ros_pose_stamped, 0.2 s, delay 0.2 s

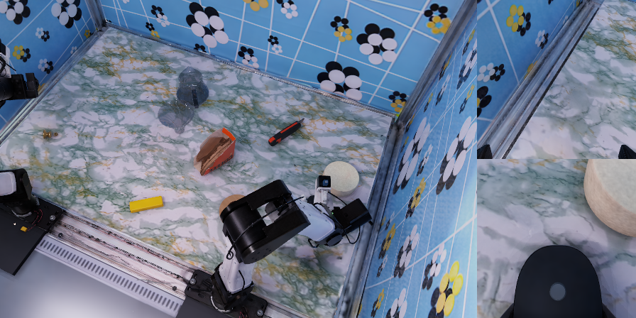R 306 -439 21, 59 23 -78, 35 -94 -1, 53. L 260 454 190, 66 38 -65, 49 -87 -1, 93. Camera -190 -422 1011, 49 21 -85, 40 -92 0
right_pose: {position: {x: 0.3058, y: -0.4392, z: 0.0210}, orientation: {x: -0.928, y: -0.166, z: -0.327, w: 0.064}}
right_gripper: {position: 0.0528}
left_pose: {position: {x: 0.2601, y: 0.4536, z: 0.1900}, orientation: {x: -0.879, y: -0.231, z: -0.402, w: 0.110}}
left_gripper: {position: 0.0928}

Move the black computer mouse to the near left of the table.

right_pose: {position: {x: 0.2998, y: -0.3985, z: 0.0920}, orientation: {x: -0.916, y: -0.190, z: -0.349, w: 0.050}}
right_gripper: {position: 0.0462}
left_pose: {position: {x: 0.2601, y: 0.4536, z: 0.1900}, orientation: {x: -0.879, y: -0.232, z: -0.403, w: 0.110}}
